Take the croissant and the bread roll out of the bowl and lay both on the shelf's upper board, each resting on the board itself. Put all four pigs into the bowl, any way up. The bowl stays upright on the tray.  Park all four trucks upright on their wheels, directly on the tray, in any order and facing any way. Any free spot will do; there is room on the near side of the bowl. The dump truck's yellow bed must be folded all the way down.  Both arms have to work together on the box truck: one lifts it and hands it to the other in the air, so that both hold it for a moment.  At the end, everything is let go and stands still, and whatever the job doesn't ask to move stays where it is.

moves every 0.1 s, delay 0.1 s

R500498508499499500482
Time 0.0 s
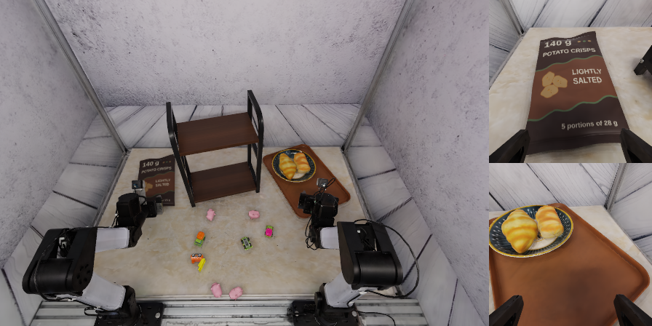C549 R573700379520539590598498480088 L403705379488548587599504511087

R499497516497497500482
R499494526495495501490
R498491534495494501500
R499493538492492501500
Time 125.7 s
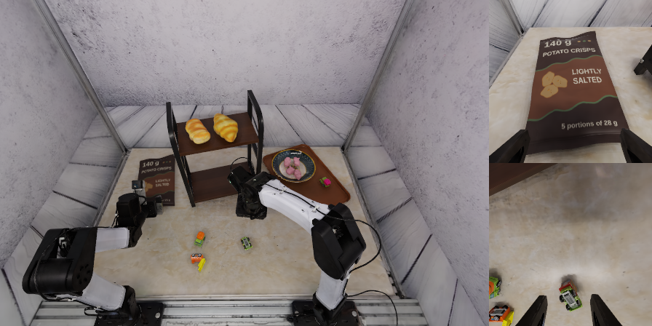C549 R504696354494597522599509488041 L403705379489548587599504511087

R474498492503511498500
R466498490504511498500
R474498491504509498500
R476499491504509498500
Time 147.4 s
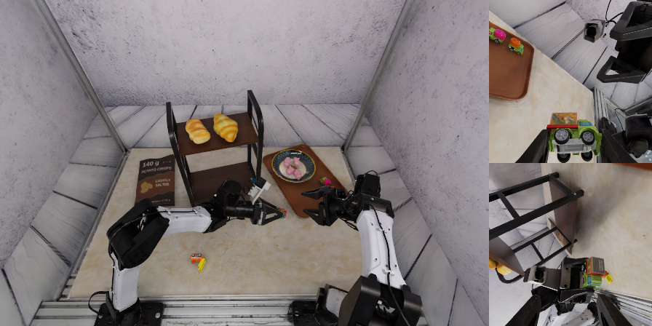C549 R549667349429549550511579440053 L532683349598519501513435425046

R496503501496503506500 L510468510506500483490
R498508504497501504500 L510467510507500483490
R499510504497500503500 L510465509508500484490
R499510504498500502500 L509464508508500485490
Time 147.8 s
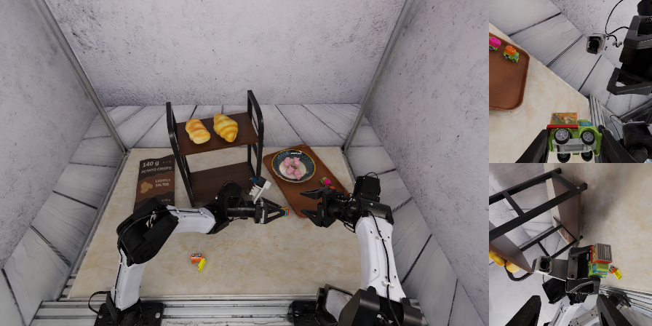C549 R548666348428547552507579439053 L534682351599511501509433426046

R499510503 L509464507508500485490
R499509503 L509466508508500486490
R499505502 L508469507508500487490
R500502502 L505472506507500489490
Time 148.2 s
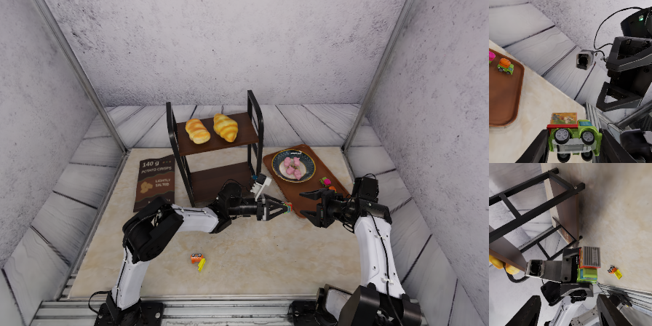C549 R548668349428546551505578437053 L536679353600503502503434425046

L503474505507499491490
L502476504506499492490
L502477504507499493490
L501478504506499493490
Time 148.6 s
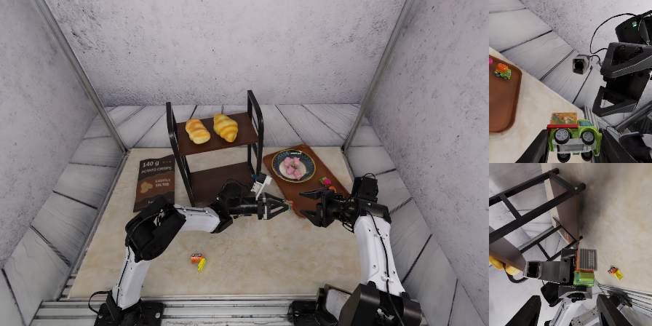C549 R548668349428546551505578437053 L537678353600500502501434425046

L502479504506499494490
L501481503506500495490
L500488502504500496490
L500494501
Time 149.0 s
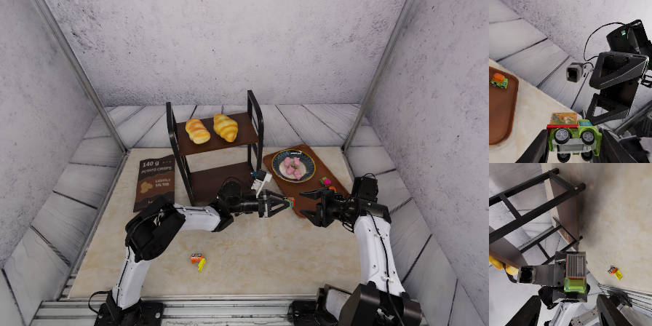C549 R548668349428546551505578437053 L537673354600495502498437422046

hold
hold
L500502500
L500502500
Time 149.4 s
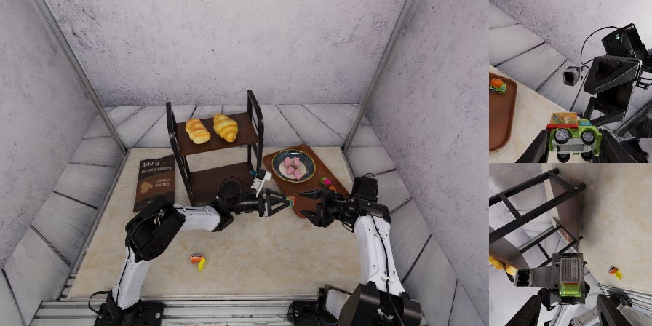C549 R548668349428546551505578437053 L537672354600493502497439421046

L500502500
L500502500
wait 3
R496502500
R492505501
R489506503
R490503506
R493500509502503499500
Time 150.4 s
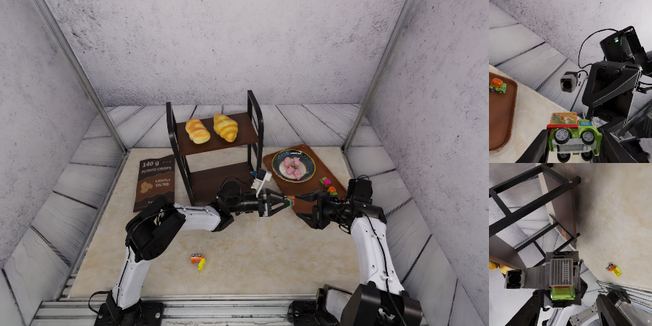C549 R545671349425546548506576435053 L537672354600493502497439421046

R495500511502504498500
R497500511502504498500
R497501511503504498500
R498500511503504498500
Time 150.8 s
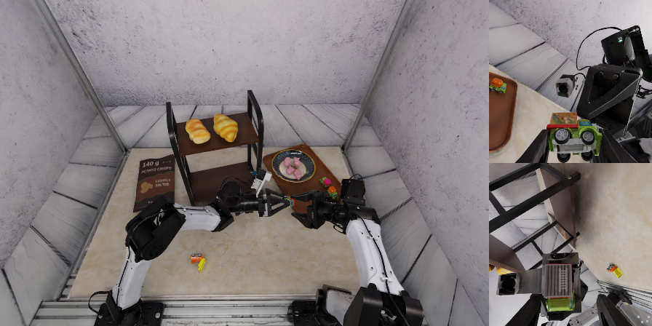C549 R542673350425546547506576435053 L537672354600493502497439421046

R498500510503504498500
R498498511503504498500
R498499511503504498500
R497499511503503498500
